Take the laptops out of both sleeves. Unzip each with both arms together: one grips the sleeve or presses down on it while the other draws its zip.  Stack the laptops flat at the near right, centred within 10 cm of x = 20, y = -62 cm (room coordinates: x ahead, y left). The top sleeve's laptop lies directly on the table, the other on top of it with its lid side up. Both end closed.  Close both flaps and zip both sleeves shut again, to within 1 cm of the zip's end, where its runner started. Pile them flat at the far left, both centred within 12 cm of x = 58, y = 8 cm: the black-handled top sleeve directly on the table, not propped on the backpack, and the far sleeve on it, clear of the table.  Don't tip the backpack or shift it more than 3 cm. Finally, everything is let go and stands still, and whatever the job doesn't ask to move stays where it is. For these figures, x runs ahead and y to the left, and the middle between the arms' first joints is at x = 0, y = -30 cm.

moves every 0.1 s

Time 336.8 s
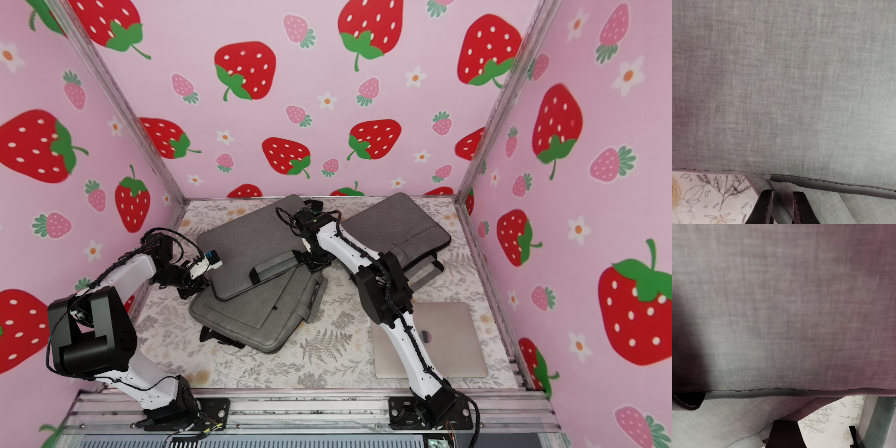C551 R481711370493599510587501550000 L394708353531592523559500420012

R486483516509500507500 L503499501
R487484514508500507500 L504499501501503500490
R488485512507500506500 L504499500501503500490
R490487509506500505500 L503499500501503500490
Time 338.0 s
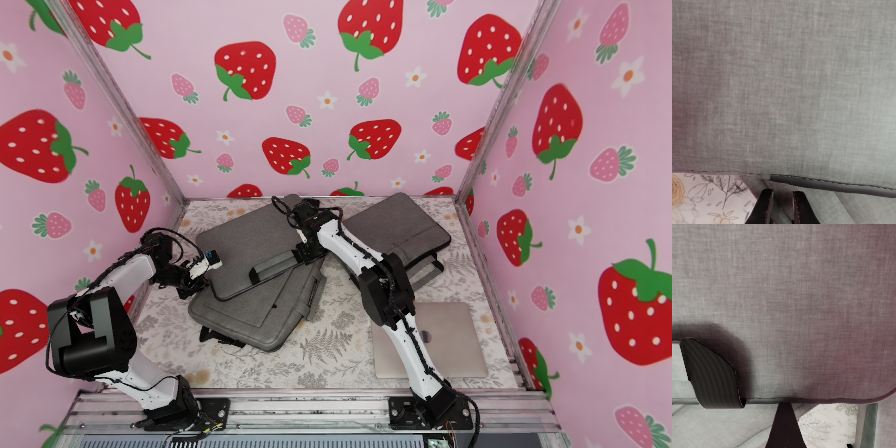C551 R476704375484596521586503551000 L394708353530593523558501419012

R508511491495500496500
R506509495497500497500
R503506499
R501504501
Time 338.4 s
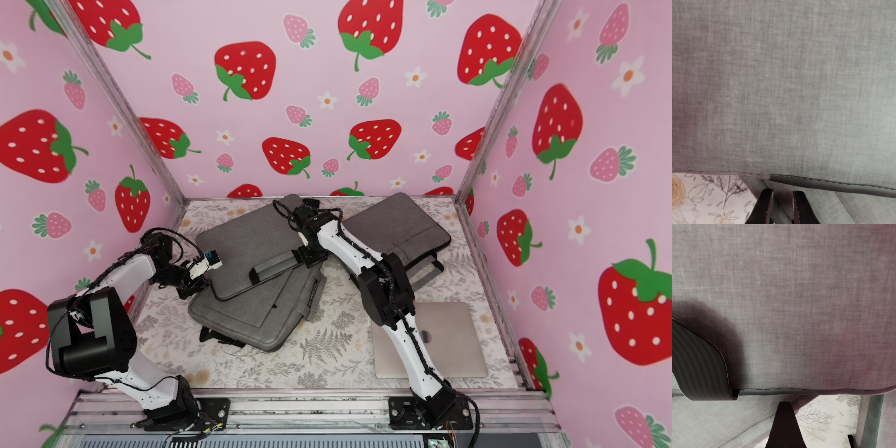C551 R478706373486597518586503550000 L394708353530593523558501418012

R500503502
R500503502
R500503502
R500503502
R500503502
R499502501
hold
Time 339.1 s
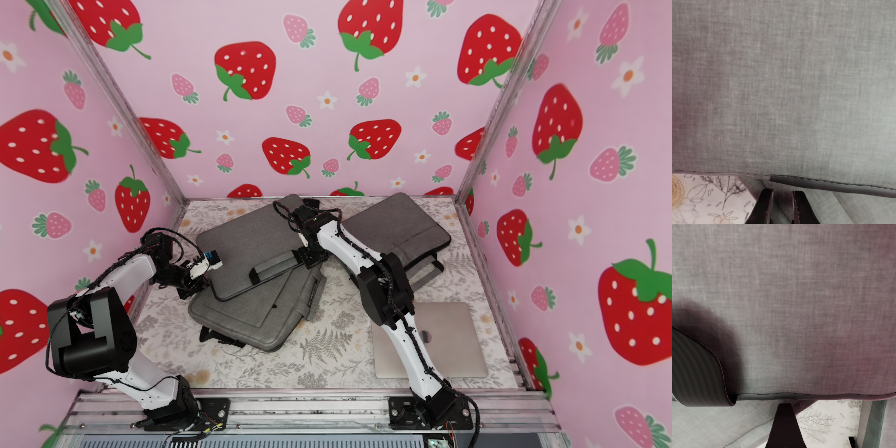C551 R478707373487598517586503551000 L394708353530593523558501418012

R499499502
R499498502
R499499502
R499498501
R499499502
R499499502
R499499502
R504497497500500500536
R510496494500500500536
R515495490500500500522
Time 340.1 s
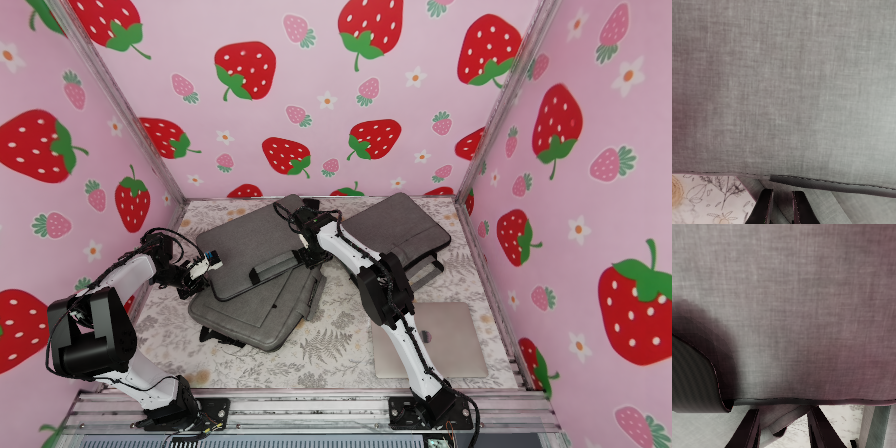C551 R478708373487598517586503551035 L394708352530593523558501418012

R518488486
R524476484 L496500499
R527464484 L491500497500501500490
R526454485 L488500496
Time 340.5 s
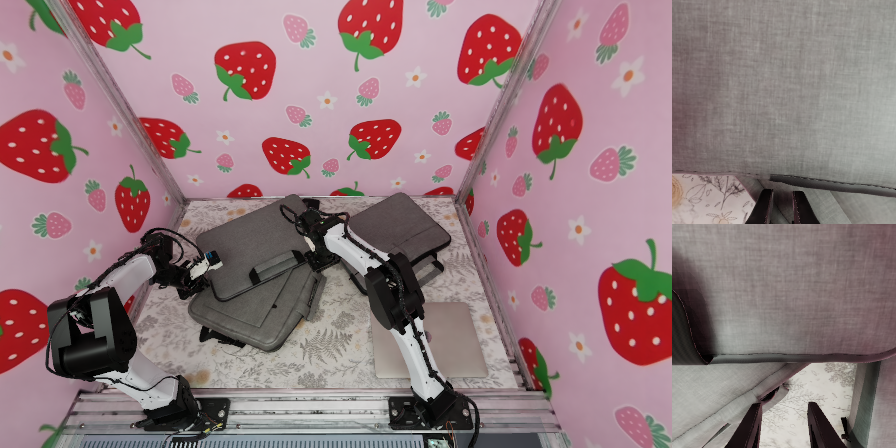C551 R484706369488598516586502551035 L394708352531593522558501418012

R531454482503502502500 L486500494500503500490
R536460478502504501500 L483500494501503500490
R539469476501506500500 L483500495501503500490
R541473478502507500500 L483499495500503500490
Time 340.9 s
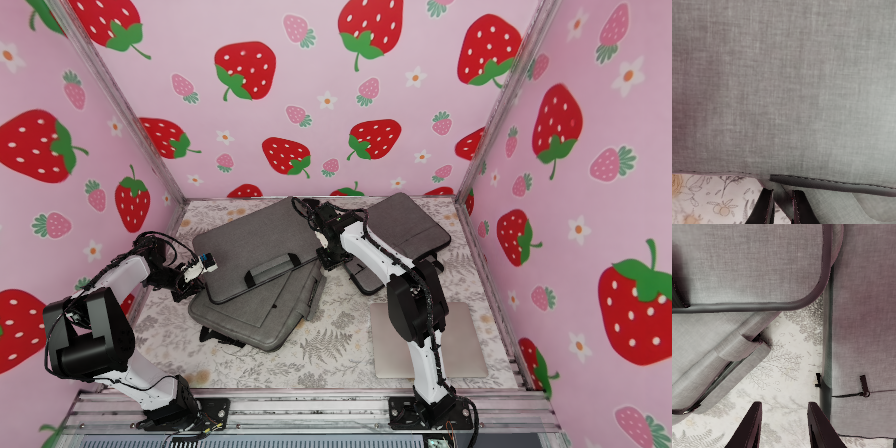C551 R494695364487597519588502548035 L391708350531592522556500417012

R543476479502507500500 L483499496500503500490
R543477480503508501500 L483499496501503500490
R543478483504508501500 L482499497501503500490
R543480484505508501500 L482499498501503500490
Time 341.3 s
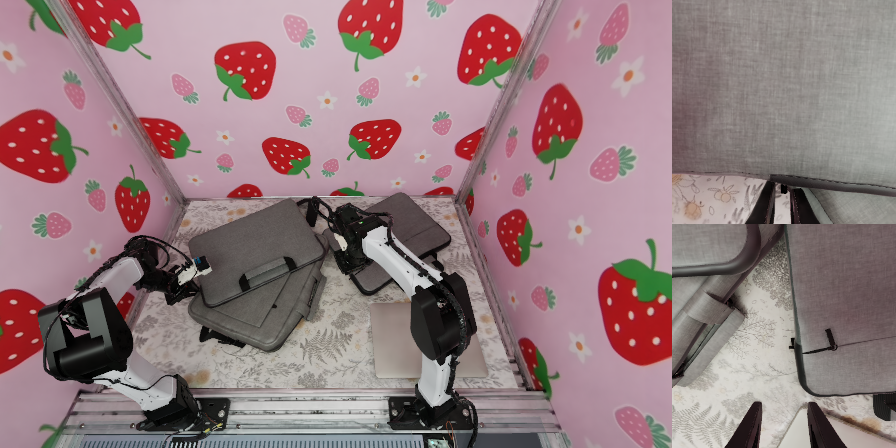C551 R507690358489597521591502541035 L387708348532592521554501416012

R540483486505507501500 L482499499501503500490
R528487489504504500500 L486499501
R523489491504503500500 L490500503
R521492492503502500500 L492501504
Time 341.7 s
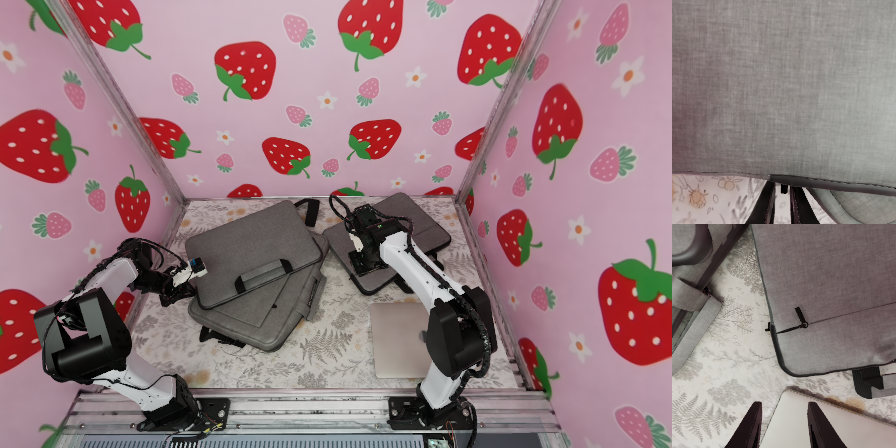C551 R516688355490597524593501536035 L384708347532592521553501415012

R522494490503502500500 L493501504
R521492492503503501500 L493501504
R516491493504502501500 L494501504
R512492494503501501500 L495501503
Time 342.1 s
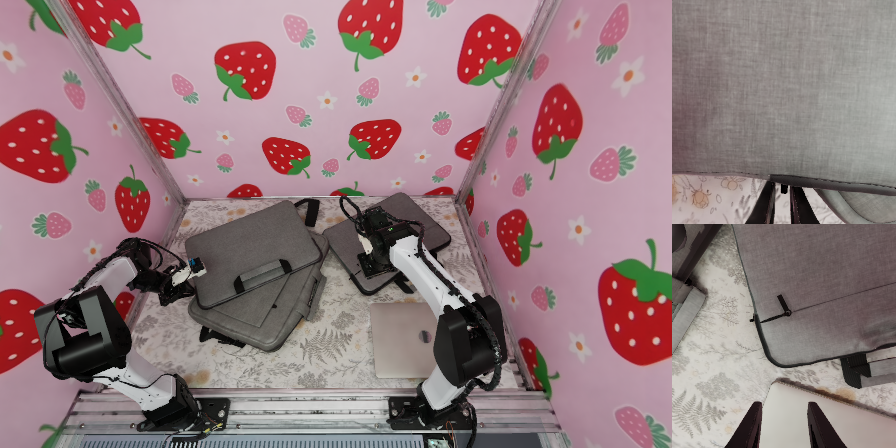C551 R522687354491596525594500533035 L384708347532592521552501415012

R511493494503501501500 L497500502
R511494494 L498499502
R511494493502501501500 L498500502
R510493493503501501500
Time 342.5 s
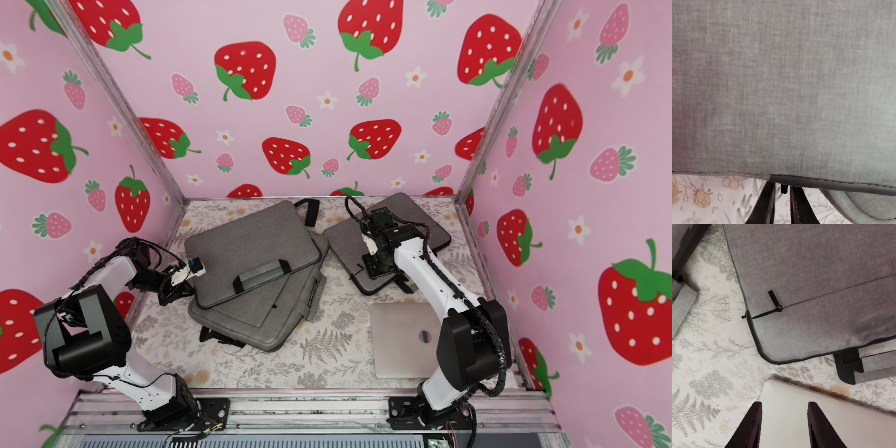C551 R525687353492596526595500532035 L383708347533592521552501414012

R507493494503501501500
R504493494
R503494496
R503494496
R503495496
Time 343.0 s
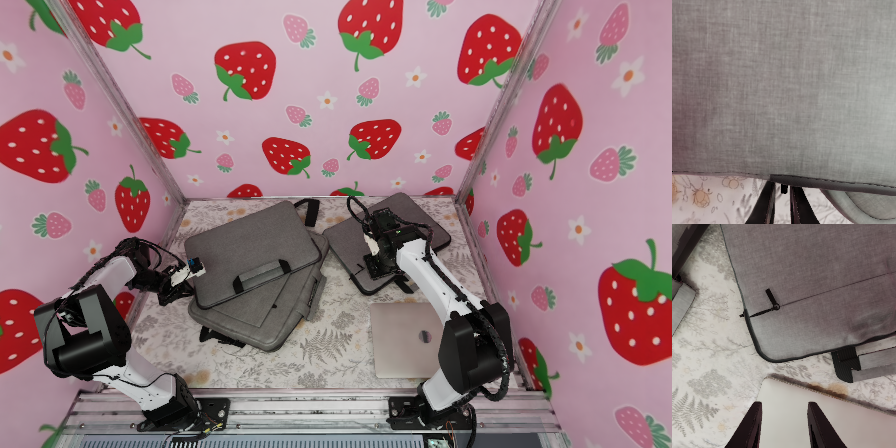C551 R526687353492596526595500532035 L383708347533592521552501414012

R503495496
R502495496
R501496498
hold
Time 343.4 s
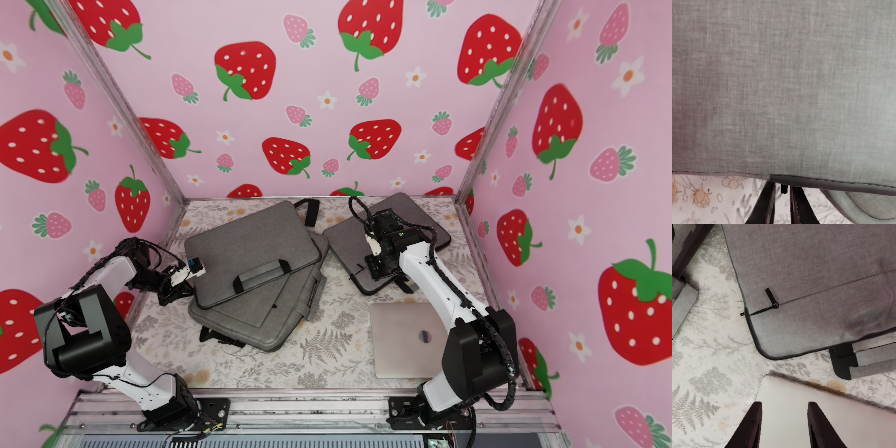C551 R526685352491595528595500532035 L383708347533592521552501414012

hold
hold
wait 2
L500500501500500500540
L500500500500500500540
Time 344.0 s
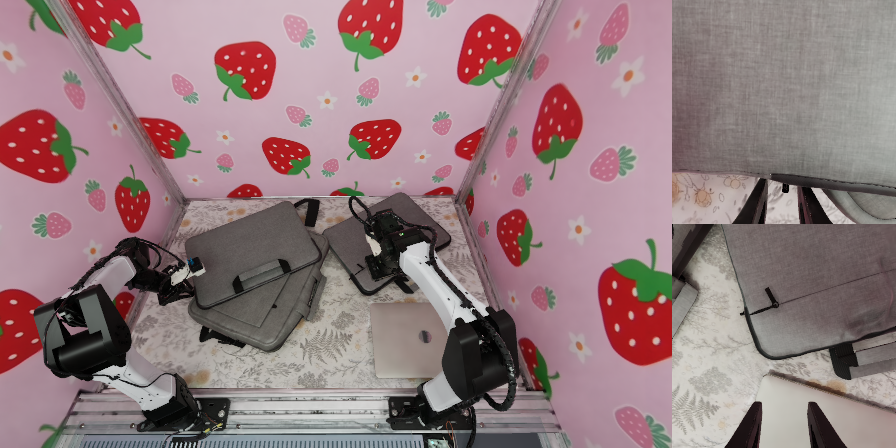C551 R526685352491595528595500532035 L382708348532592522552502415036

L501500500500500500535
L503502495498500500508
L503503494
L503503494
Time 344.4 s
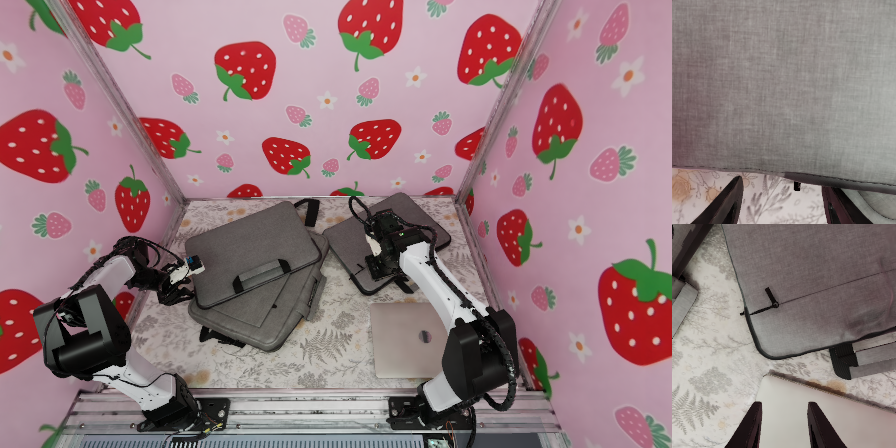C551 R526685352491595528595500532035 L382707349532592524552504415057

L503503494
L503503494
L498499492
L492495490
L477482489
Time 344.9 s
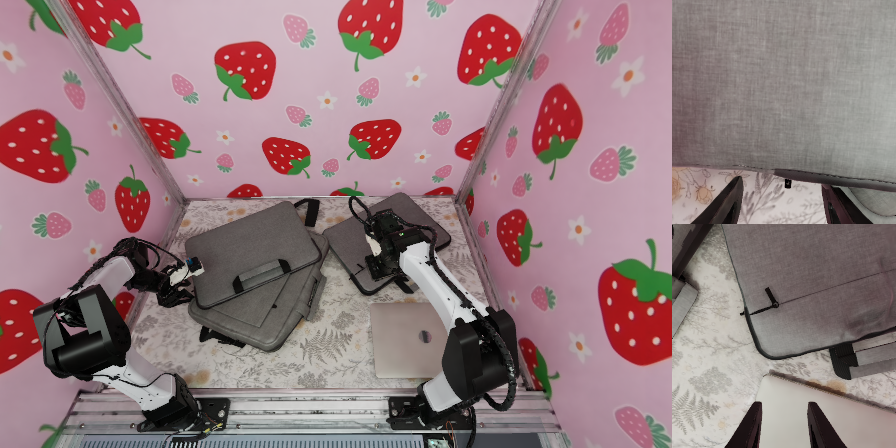C551 R526685352491595528595500532035 L381707347533592521553500415057

L463470489
L468471494499498496500
L482482494496495490500
L500497493492492483500
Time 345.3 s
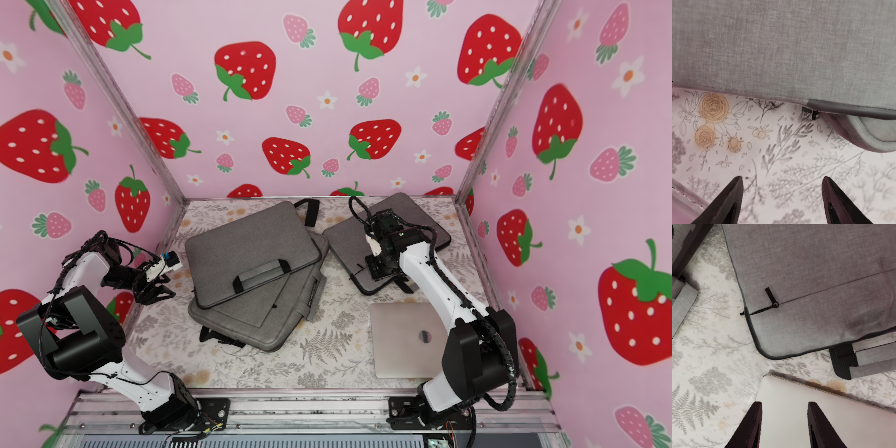C551 R526685352491595528595500532035 L371700346534591523559499419057

L507500494491490479500
L506497498492487479500
L505494500493484479500
L505494501493483478500
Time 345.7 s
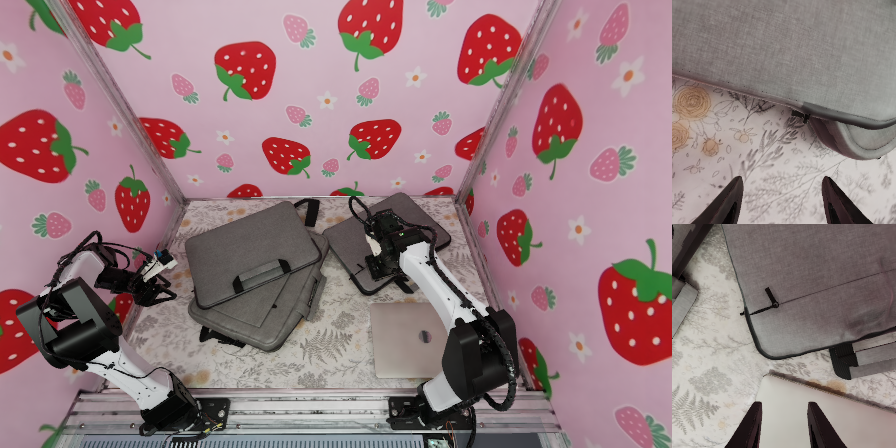C551 R526685352491595528595500532035 L371701345548586521567480428057

L505494501493483478500
L505494503493483478500
L505494503493483478500
L505494503493482477500
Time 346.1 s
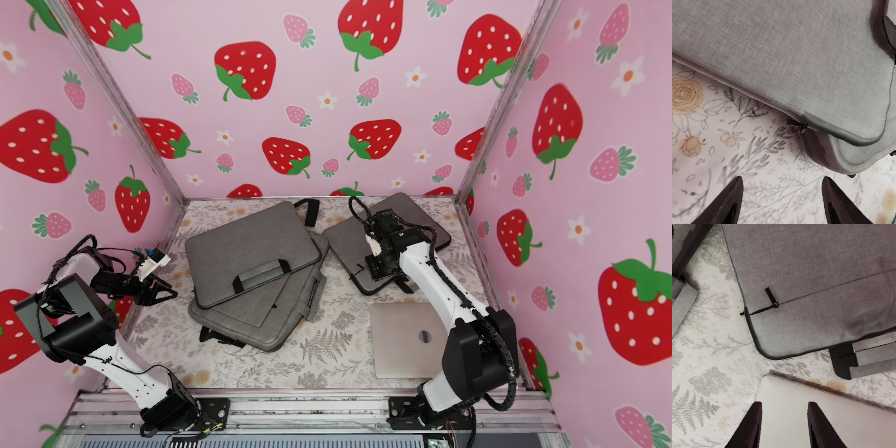C551 R526685352491595528595500532035 L372701345560577523572462442057

L504494504493482477500
L504494505493482477500
L503494506493482478500
L500496506493480478500
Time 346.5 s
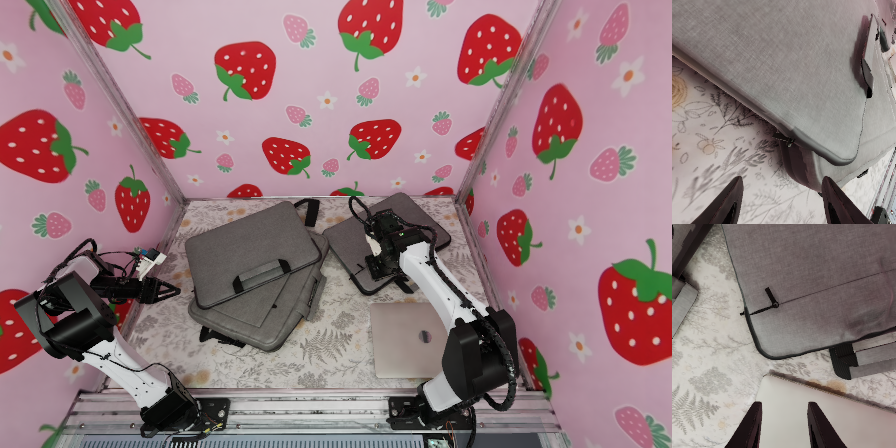C551 R526685352491595528595500532035 L375700345569567527570445455057

L497498507493480478500
L495502506493479477500
L494506504491478476500
L492509504491477476500
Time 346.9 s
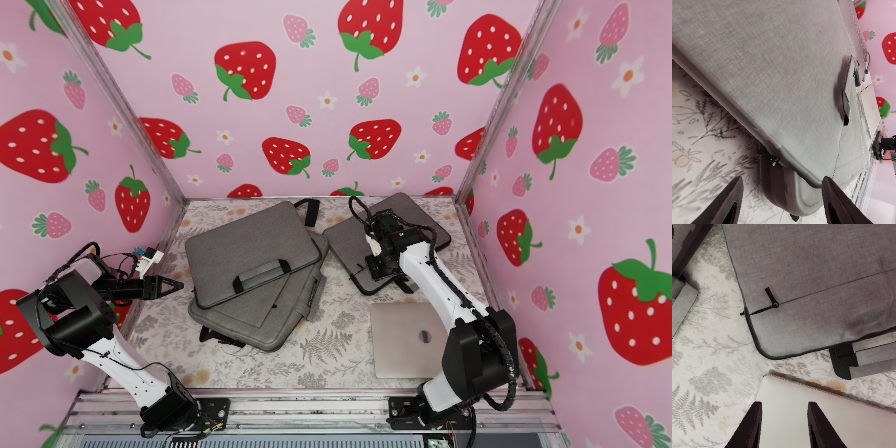C551 R526685352491595528595500532035 L378698347576556533564430470057

L500500500500500500500
L500500500500500500500
L495497496502503504500
L495496496503503504500
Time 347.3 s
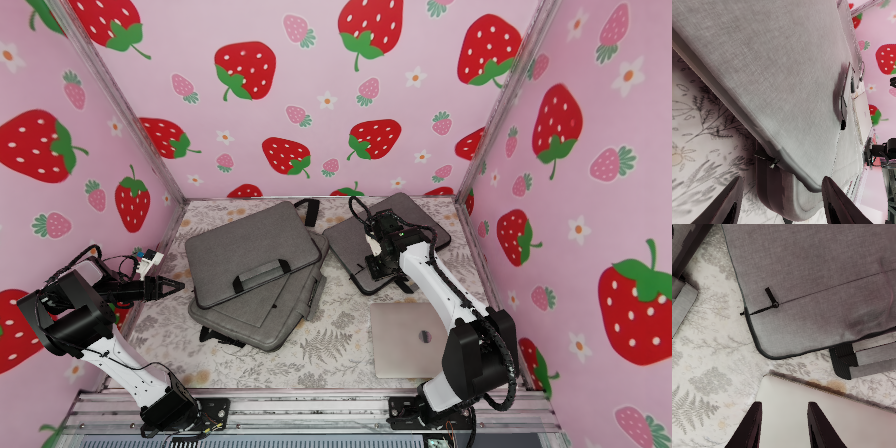C551 R526685352491595528595500532035 L378699347577553534562426475057

L495496497502503504500
L496496497502502503500
L496495497502502503500
L496495498502501502500
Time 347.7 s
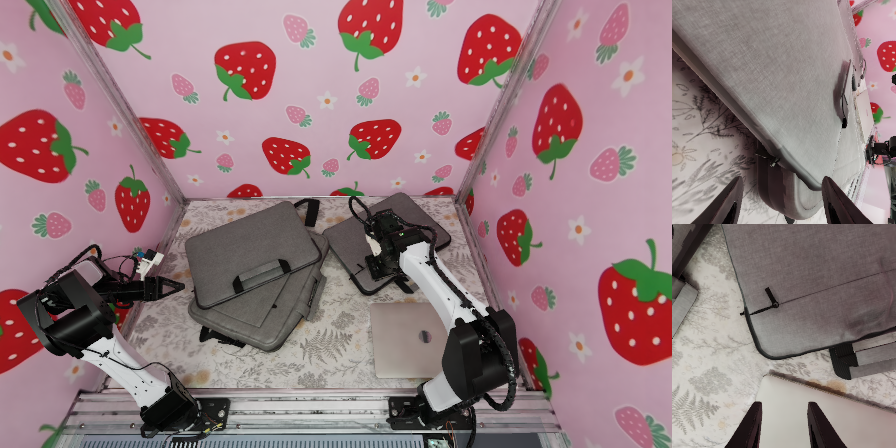C551 R526685352491595528595500532035 L378699347577554534563427474057

L496495498502501502500
L496496498
L496496499
L496497500
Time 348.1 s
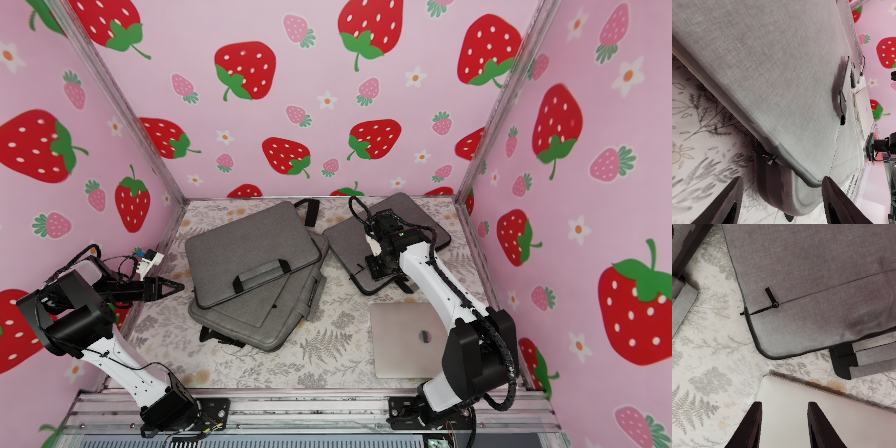C551 R526685352491595528595500532035 L379699346578554533562427473057

L495497500
L495498501
L496498501
L495499502
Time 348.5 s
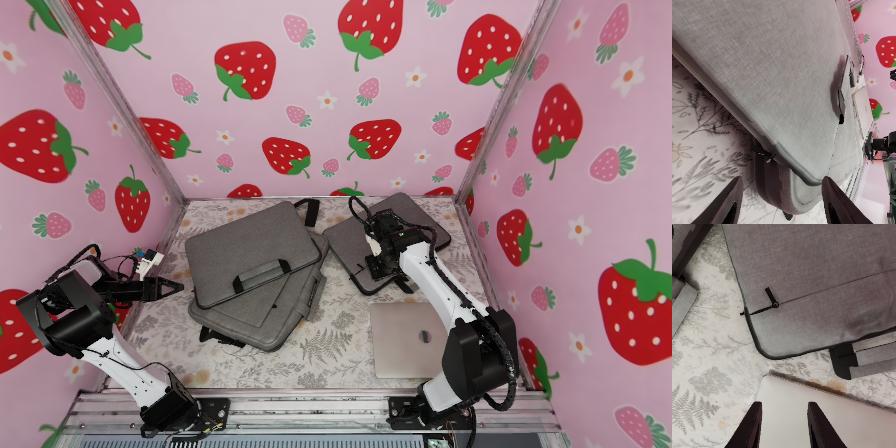C551 R526685352491595528595500532035 L379699346578554532562427472057

L496499502
L496499502
L496500502
L498500502498494497500
L500500503494489493500
L501500504491484489500
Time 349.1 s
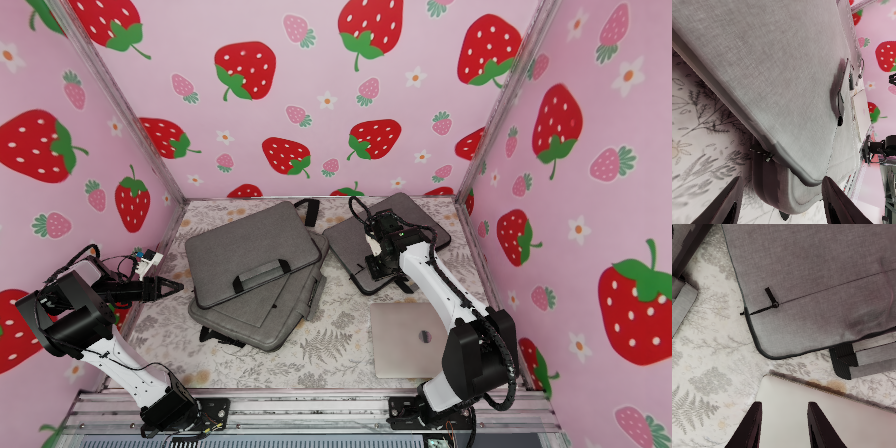C551 R526685352491595528595500532035 L379698346577554534562425477057

L503501505489480485500
L505502506488479482500
L506504506487479480500
L507505507486479479500
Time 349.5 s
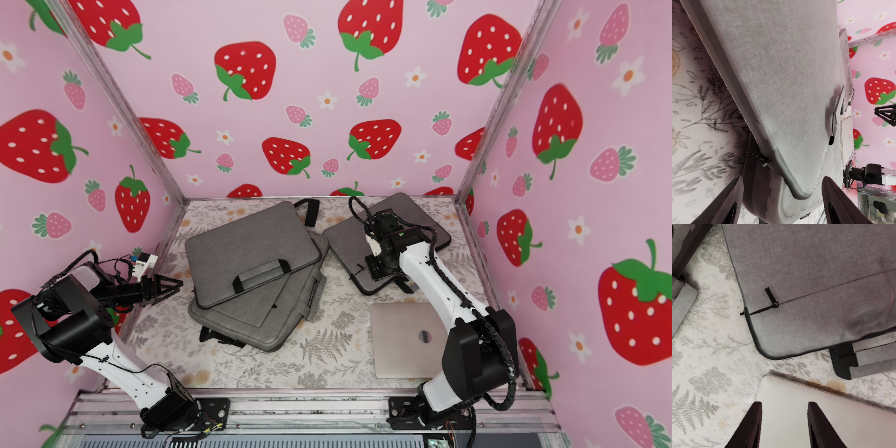C551 R526685352491596528595500532035 L378698347576550542558419493057

L508506507486479478500
L508506508486479477500
L509506509486480477500
L510508512494481477500
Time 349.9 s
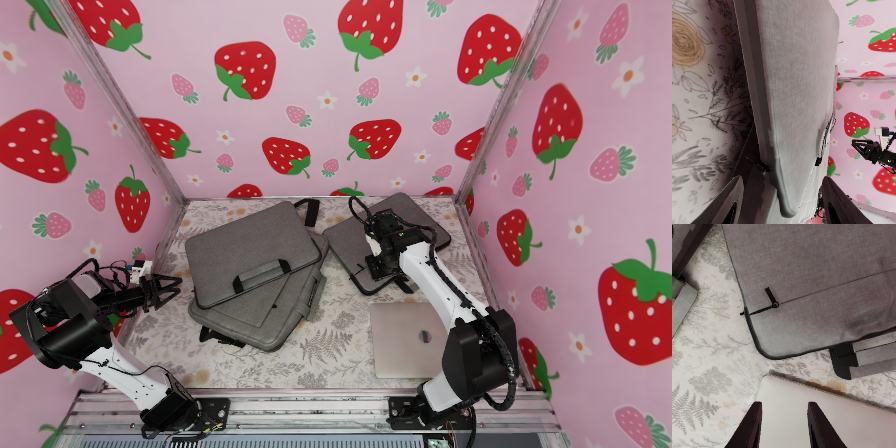C551 R526685352491596528595500532035 L377699349571543555542411516057

L511510514501483478500
L512509513503488482500
L512507515504492485500
L512505514505495487500
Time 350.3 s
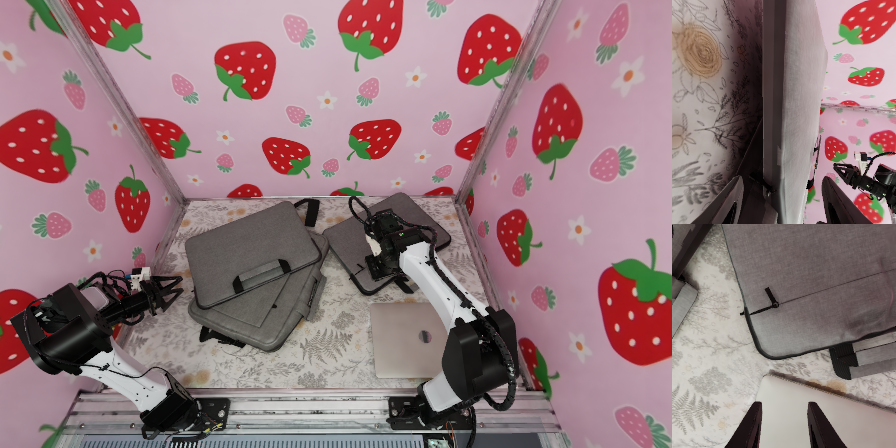C551 R526685352491596528595500532035 L376702351566535566529406520057

L514505512505496488500
L515506511504497488500
L516506511504498489500
L516506511505499490500
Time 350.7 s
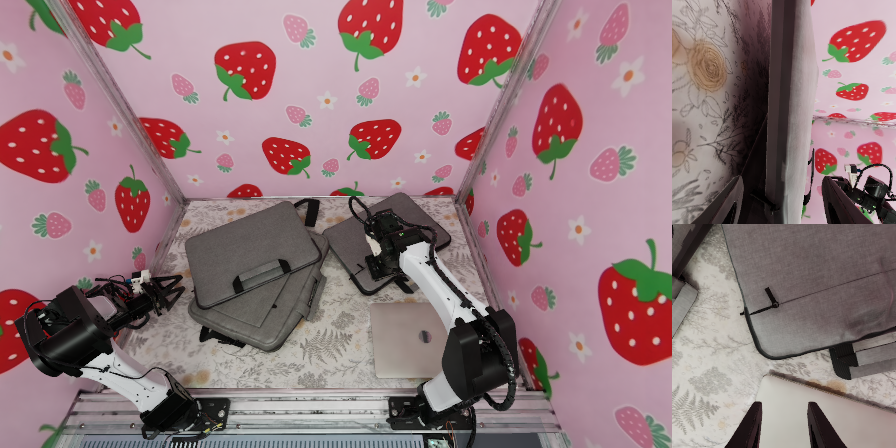C551 R526685352491596528595500532035 L375704354561527574521404518057

L517504508504501492500
L517502506502503493500
L519501504501505494500
L521503501500506494500
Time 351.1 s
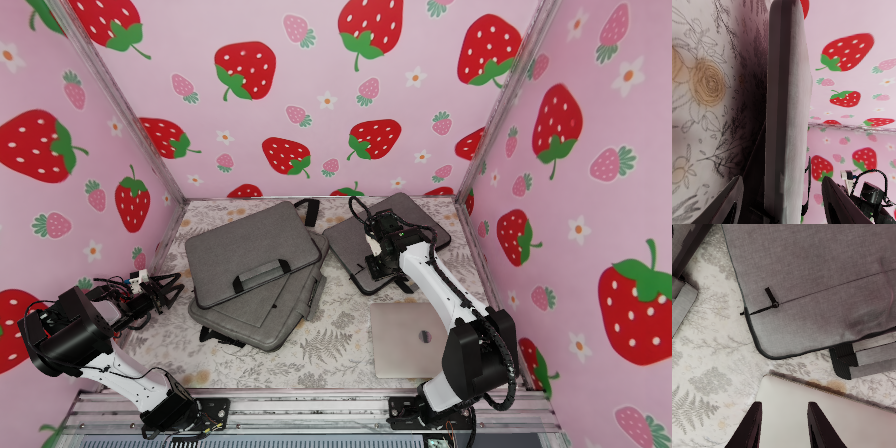C551 R526685352491596528595500532035 L373704356559523577519403515057

L523504500499506494500
L523505499499506494500
L520506498498505495500
L513505498498503496500
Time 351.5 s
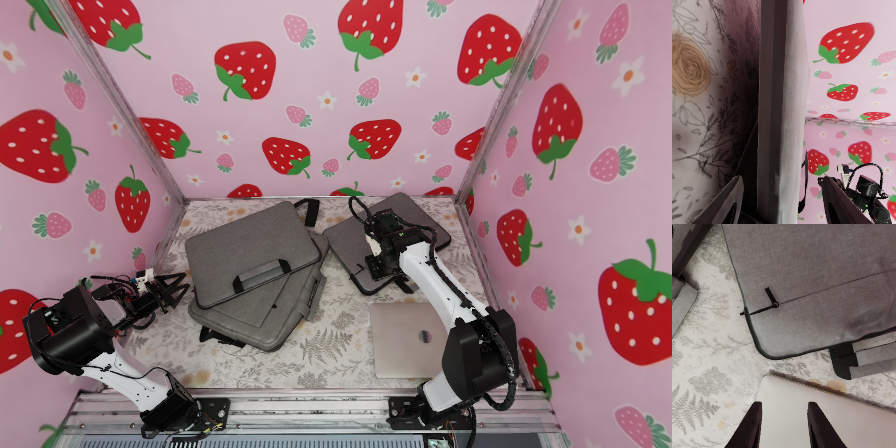C551 R526685352491596528595500532035 L378704356563521575516402514057

L506504499499501497500
L503504499
L501504500
L500503500
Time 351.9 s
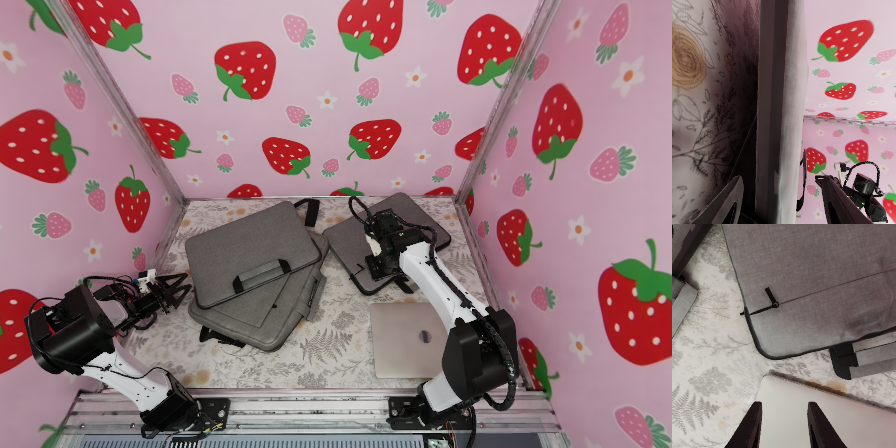C551 R526685352491596528595500532035 L379704355564520574514402514057

L500503500
hold
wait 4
L508502509
L514503516501500500500
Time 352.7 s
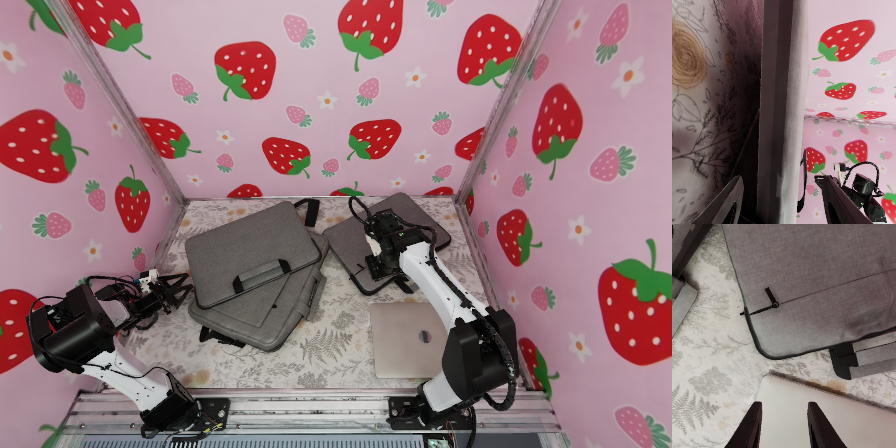C551 R526685352491596528595500532035 L381705356565519573513402514057

L517503520
L510502522502498501500
L500498520502496502500
L497498518502495502500
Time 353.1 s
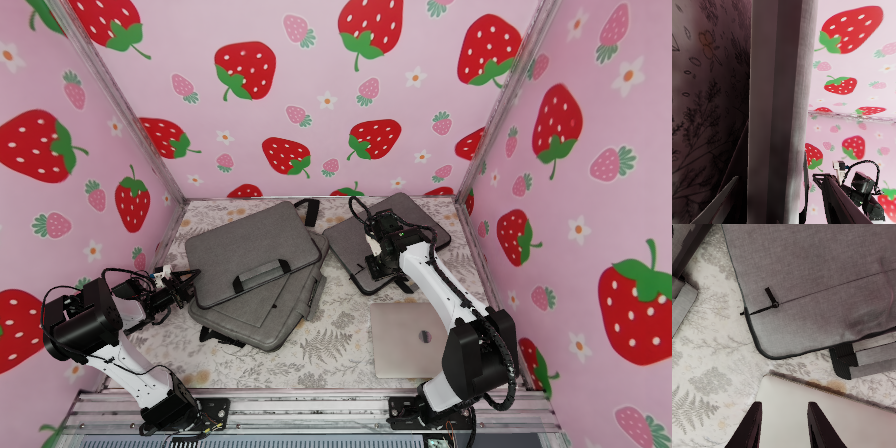C551 R526685352491596528595500532035 L387706361568517572511402514057

L498498515502495502500
L499499513501496502500
L500500512501496502500
L499499512501496503500
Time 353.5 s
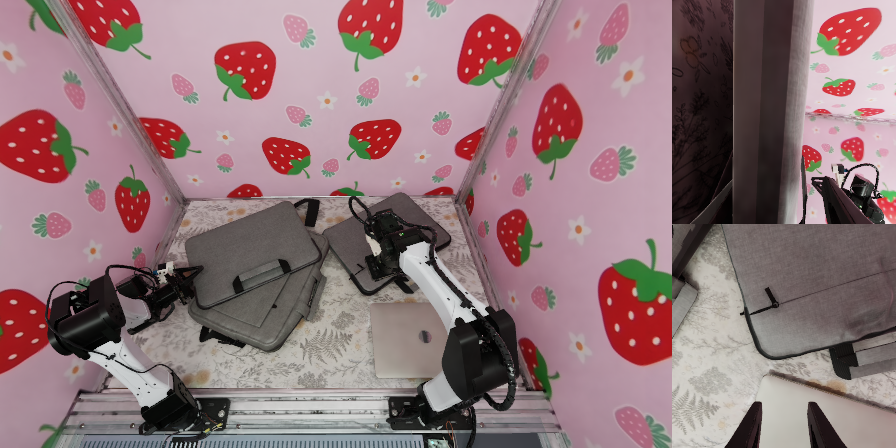C551 R526685352491596528595500532035 L389706364568516572510401513057

L499500512501496503500
L499501511501496502500
L497501509501496502500
L495501507501496502500
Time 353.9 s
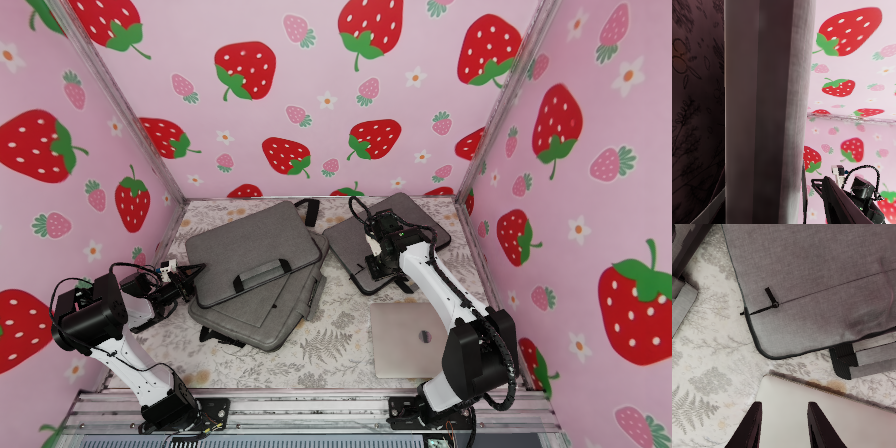C551 R526685352491596528595500532035 L390706365568516572510401512057

L495500506501496503500
L495500505501496503500
L495500505500496503500
L495500504500496503500
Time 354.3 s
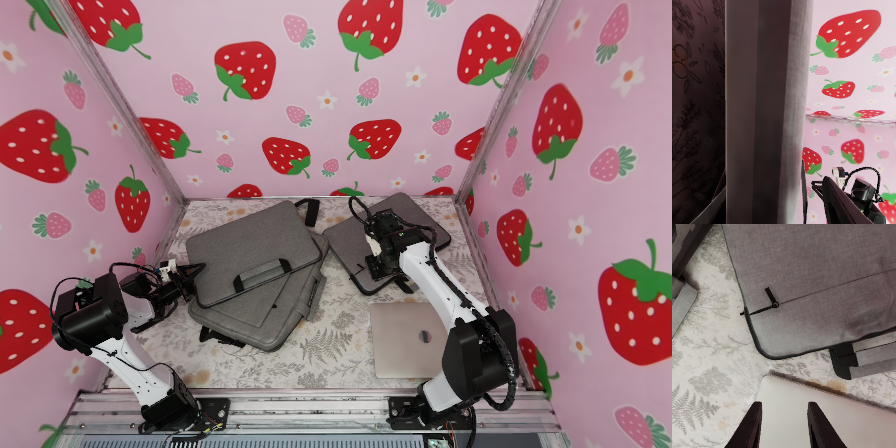C551 R526685352491596528595500532035 L390706366567516573510401512057

L496500503500497502500
L497499502
L498499502
hold
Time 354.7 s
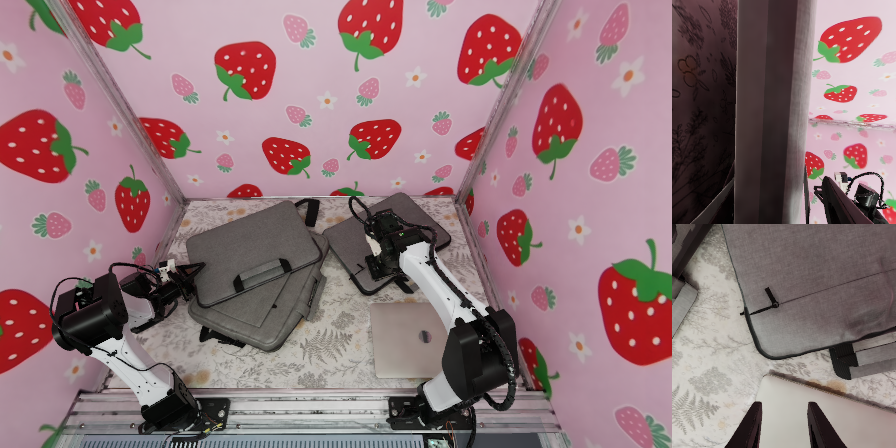C551 R526685352491596528595500532035 L389706367565517574512402513057

hold
hold
hold
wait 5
L501498500502500500460
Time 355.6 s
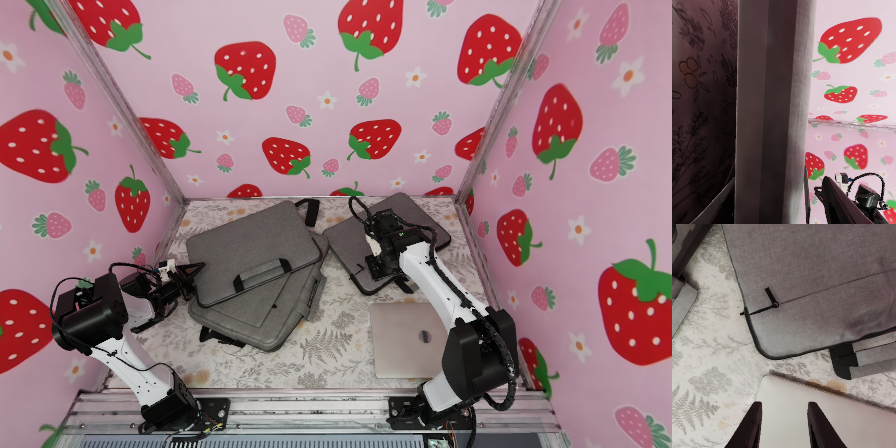C551 R526685352491596528595500532035 L389706367564517575512402513048

L501497500502500499460
L501498499502500499461
L501501499501500499474
L500501499501500500475
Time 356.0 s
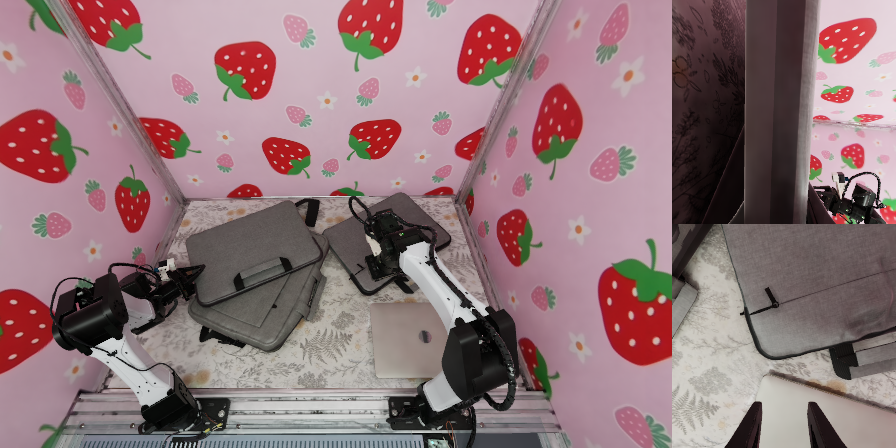C551 R526685352491596528595500532035 L389705367564516575510401512025

L500502500501500501475
L499503499
L499503499
L500503499
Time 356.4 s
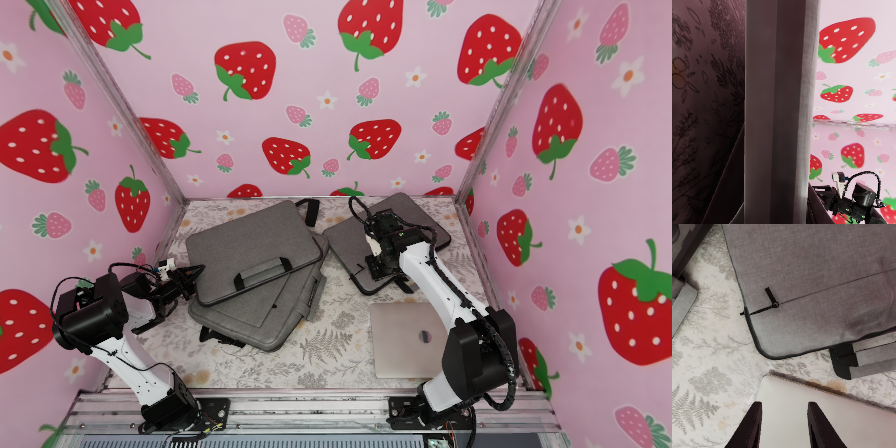C551 R526685352491596528595500532035 L389705367565515575511401511025

L500503499
L499502499
L499502499
L500502499
L500502499
L500502499
L500498499501501499490
L500493499502501498490
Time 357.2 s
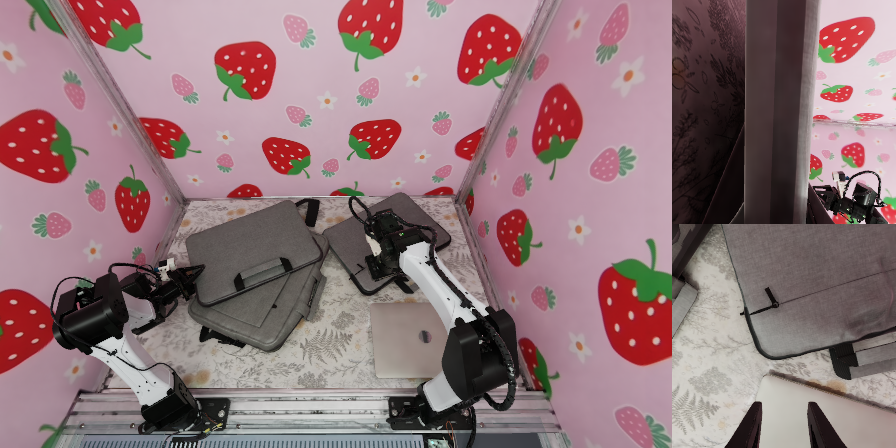C551 R526685352491596528595500532035 L389705367565515575511401510025

L500489499504501496490
L500484499505501495490
L499480499506501494490
L498474500507502495490
